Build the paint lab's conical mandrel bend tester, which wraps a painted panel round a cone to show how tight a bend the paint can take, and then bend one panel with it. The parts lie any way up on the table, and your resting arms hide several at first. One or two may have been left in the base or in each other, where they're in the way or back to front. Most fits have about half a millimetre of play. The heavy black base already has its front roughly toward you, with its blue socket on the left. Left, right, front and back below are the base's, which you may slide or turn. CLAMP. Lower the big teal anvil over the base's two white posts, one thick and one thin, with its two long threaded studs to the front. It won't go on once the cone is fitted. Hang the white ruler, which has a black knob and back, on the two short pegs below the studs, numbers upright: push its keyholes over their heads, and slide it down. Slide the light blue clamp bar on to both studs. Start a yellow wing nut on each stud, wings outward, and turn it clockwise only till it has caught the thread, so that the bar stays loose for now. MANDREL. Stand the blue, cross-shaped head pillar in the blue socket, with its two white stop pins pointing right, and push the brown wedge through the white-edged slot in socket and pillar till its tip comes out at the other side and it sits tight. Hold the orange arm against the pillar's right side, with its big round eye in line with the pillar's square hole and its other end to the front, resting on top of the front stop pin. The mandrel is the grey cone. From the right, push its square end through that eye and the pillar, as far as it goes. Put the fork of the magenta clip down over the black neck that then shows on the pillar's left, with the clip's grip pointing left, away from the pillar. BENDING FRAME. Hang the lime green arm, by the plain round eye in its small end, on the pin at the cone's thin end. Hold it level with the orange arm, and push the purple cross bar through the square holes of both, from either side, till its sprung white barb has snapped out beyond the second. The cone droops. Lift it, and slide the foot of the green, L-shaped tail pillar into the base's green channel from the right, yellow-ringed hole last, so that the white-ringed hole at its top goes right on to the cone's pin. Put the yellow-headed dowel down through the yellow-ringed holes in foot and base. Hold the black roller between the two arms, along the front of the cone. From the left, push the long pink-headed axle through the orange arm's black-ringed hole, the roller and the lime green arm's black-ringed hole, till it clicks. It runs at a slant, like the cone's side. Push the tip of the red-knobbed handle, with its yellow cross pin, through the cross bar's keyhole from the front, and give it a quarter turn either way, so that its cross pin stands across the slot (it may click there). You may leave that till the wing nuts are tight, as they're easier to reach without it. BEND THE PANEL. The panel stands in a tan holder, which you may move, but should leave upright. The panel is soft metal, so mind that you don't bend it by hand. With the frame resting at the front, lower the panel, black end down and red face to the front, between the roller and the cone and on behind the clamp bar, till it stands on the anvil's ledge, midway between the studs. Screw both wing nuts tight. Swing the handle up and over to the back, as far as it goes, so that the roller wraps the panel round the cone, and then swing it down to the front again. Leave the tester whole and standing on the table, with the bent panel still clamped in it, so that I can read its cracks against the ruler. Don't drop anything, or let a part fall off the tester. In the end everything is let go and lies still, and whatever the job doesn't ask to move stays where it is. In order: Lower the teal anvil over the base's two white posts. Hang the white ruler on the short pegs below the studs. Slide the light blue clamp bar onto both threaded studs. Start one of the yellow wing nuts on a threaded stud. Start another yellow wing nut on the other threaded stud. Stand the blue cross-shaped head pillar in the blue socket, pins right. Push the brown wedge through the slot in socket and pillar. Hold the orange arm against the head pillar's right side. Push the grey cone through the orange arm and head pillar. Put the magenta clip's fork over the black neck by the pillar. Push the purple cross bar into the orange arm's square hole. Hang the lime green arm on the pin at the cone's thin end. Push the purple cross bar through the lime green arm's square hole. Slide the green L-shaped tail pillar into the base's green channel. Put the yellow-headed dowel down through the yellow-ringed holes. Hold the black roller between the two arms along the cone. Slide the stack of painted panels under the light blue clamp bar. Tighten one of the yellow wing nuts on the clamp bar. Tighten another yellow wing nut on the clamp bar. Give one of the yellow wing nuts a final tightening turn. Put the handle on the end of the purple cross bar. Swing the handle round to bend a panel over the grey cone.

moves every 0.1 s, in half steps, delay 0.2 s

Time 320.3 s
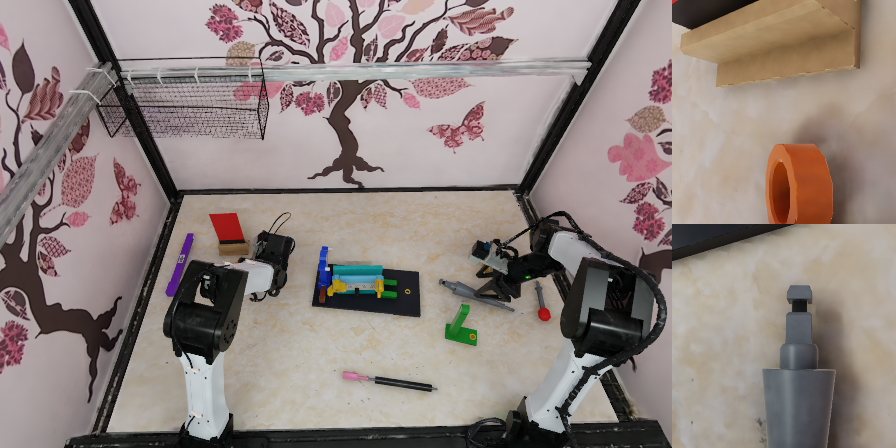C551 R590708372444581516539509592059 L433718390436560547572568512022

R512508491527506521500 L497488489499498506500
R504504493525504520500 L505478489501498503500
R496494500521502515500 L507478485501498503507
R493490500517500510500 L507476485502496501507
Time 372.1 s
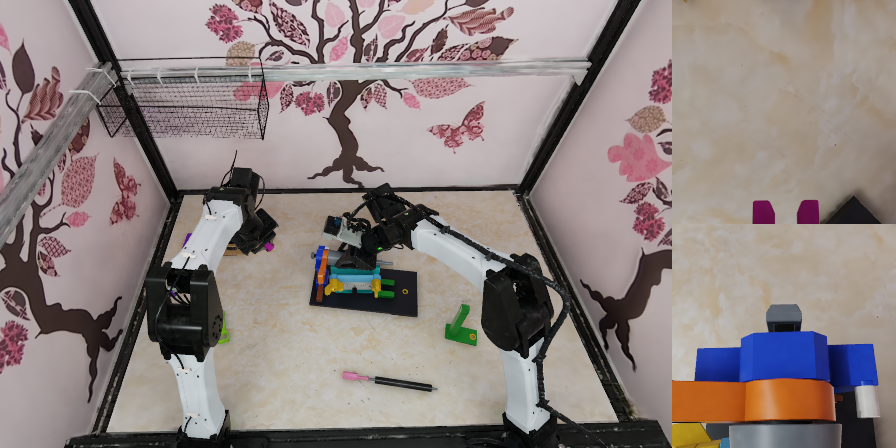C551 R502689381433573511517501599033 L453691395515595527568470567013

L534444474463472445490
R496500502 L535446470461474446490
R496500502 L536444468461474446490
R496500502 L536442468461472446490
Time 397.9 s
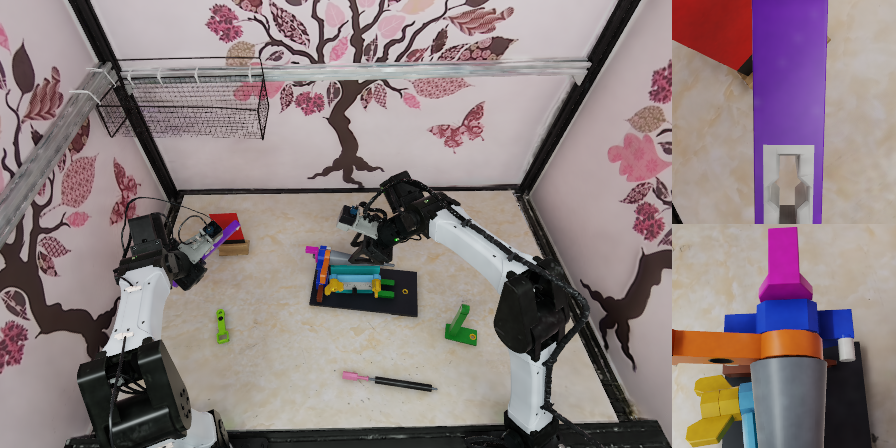C551 R510681380433573509518504598044 L419683376506576565571542444018

L551432517554540531490
L549436523556540532490
L547438526557538533490
L549442527559538534490
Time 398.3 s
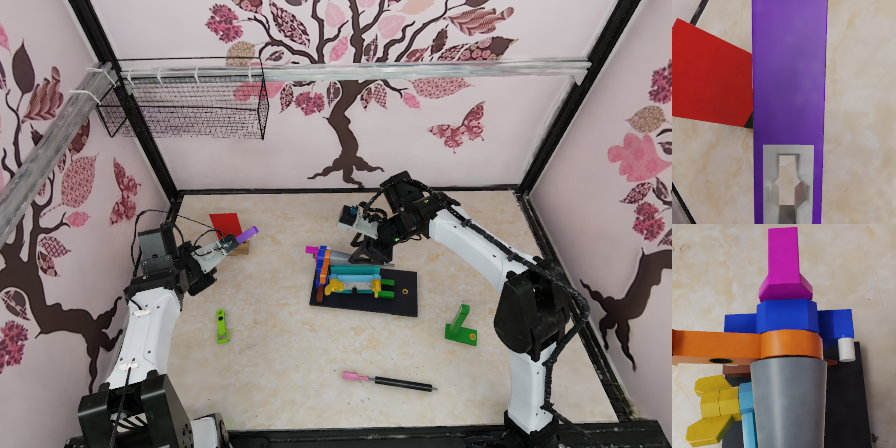C551 R510681380433573509518504598044 L428679374511565575554559440018

L548444529559536534490
L549444527561536535490
L549444523563536536490
L551442517564534534490
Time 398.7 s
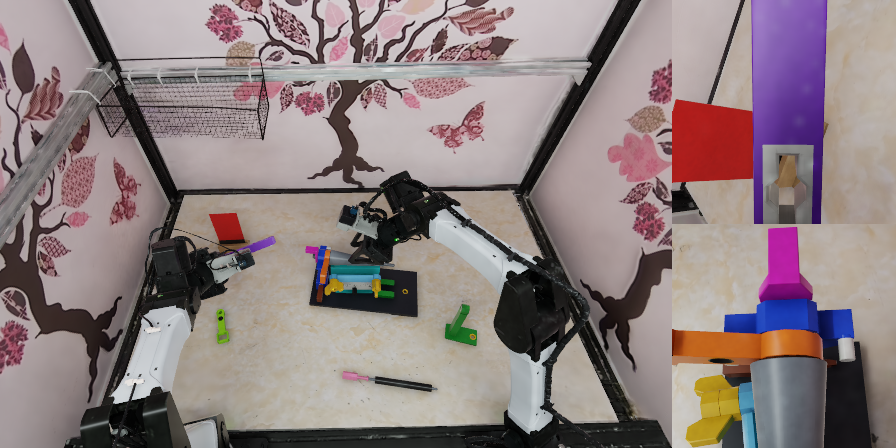C551 R510681380433573509518504598044 L435680374517556581538573442018

L551438512565534532490
L552438506565532532490
L551438501564530530490
L548448494557526525490
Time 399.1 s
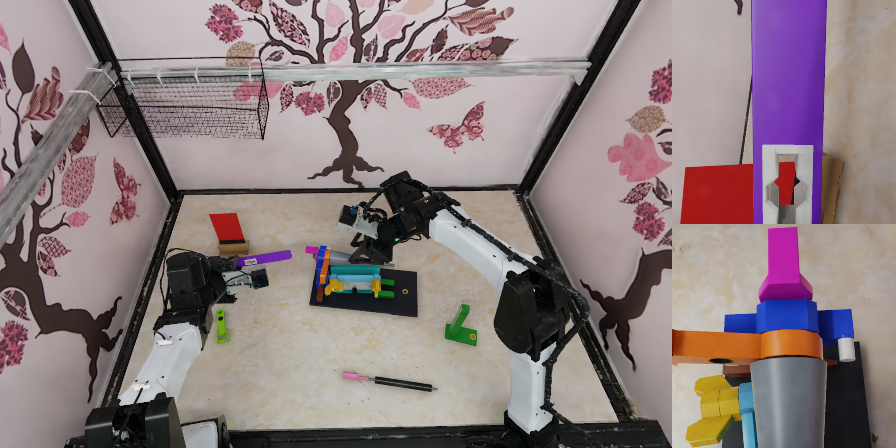C551 R510681380433573509518504598044 L443684373525543587516586452018

L542452493552520522490
L530448497544514515490
L523448500539512510490
L518448502534508506490
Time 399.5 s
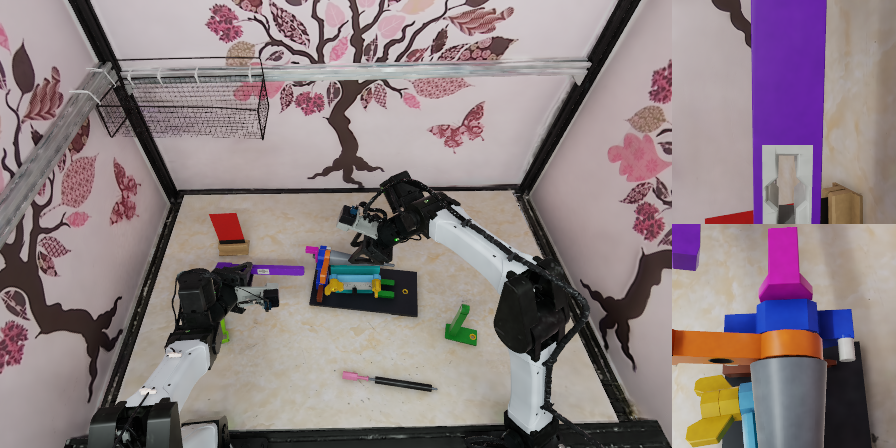C551 R510681380433573509518504598044 L450687370533534588501593463018

L517454499530508504490
L517458499527506502490
L515456502524504503490
L518454504524504503490
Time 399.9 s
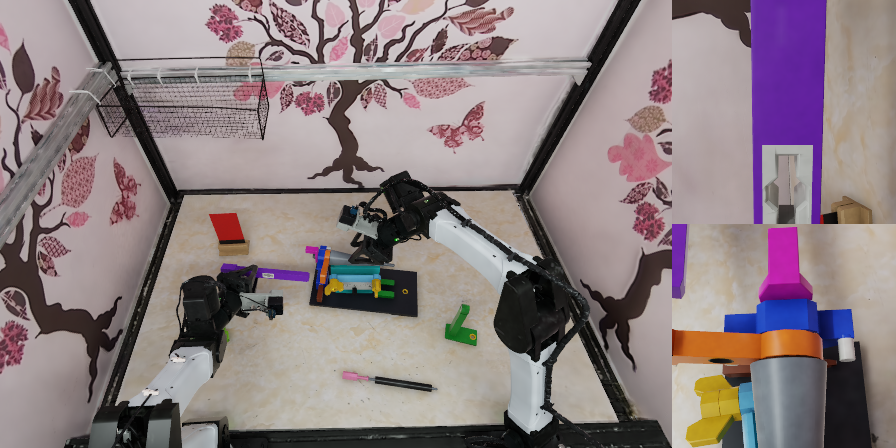C551 R510681380433573509518504598044 L453688368535531589497595468018

L517454506522502502490
L515458507522500502490
L510460506521498501490
L505458508521496501490
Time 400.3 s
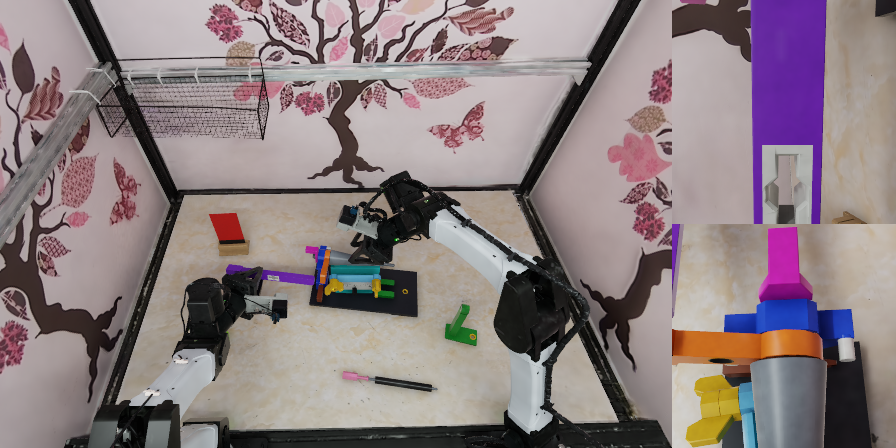C551 R510681380433573509518504598044 L456688367538530588496595469018

L499458509521496501490
L496456510519496500490
L496456510519496500490
L498456508519496500490
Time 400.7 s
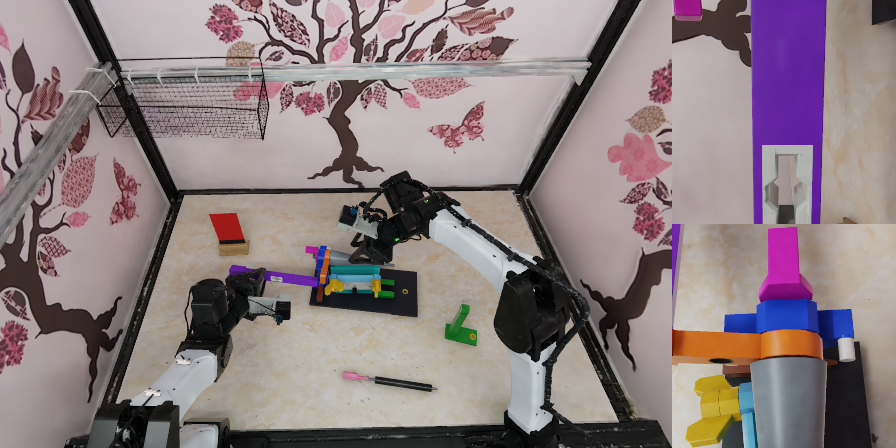C551 R510681380433573509518504598044 L457689367538530588495595470018

L498456508519496500490
L498458508519498500490
L499468506514498499490
L500482504508500498490
